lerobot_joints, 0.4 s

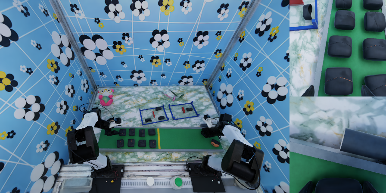R joints -28 74 37 -38 -13 -39, 231 -387 49, 32 8 -94, 22 -98 -1, 66. L joints 16 89 54 -66 45 105, 240 249 106, 4 -70 -71, -100 -7 1, 63. Camera -112 64 893, 63 0 -77, -1 -100 -1
{"right_j1.pos": -27.7, "right_j2.pos": 73.9, "right_j3.pos": 37.1, "right_j4.pos": -38.4, "right_j5.pos": -12.8, "right_j6.pos": -39.5, "right_grip.pos": 72, "left_j1.pos": 15.9, "left_j2.pos": 89.1, "left_j3.pos": 54.3, "left_j4.pos": -65.7, "left_j5.pos": 44.5, "left_j6.pos": 105.2, "left_grip.pos": 68}

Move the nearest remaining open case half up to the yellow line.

{"right_j1.pos": -27.7, "right_j2.pos": 73.9, "right_j3.pos": 37.1, "right_j4.pos": -38.4, "right_j5.pos": -12.8, "right_j6.pos": -39.5, "right_grip.pos": 41, "left_j1.pos": 15.9, "left_j2.pos": 89.1, "left_j3.pos": 54.3, "left_j4.pos": -65.7, "left_j5.pos": 44.5, "left_j6.pos": 105.2, "left_grip.pos": 68}
